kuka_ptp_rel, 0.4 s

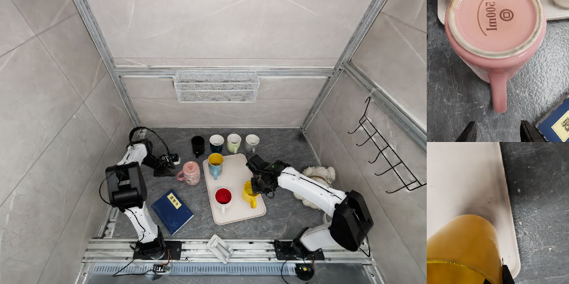R joints 37 86 62 -59 9 36, 240 -156 106, 19 -3 -98, 0 -100 3, 7. L joints 13 109 80 -68 36 100, 342 281 96, 4 -61 -79, -100 -9 2, 42. Camera -116 68 891, 64 0 -77, 0 -100 0

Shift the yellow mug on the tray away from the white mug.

R: PTP_REL {A1 -0.27, A2 1.22, A3 -1.29, A4 1.55, A5 -0.21, A6 -0.57}
R: GRIP(0.0)
L: PTP_REL {A1 -1.84, A2 -0.78, A3 -4.86, A4 6.42, A5 0.01, A6 -4.16}
L: GRIP(42.4)
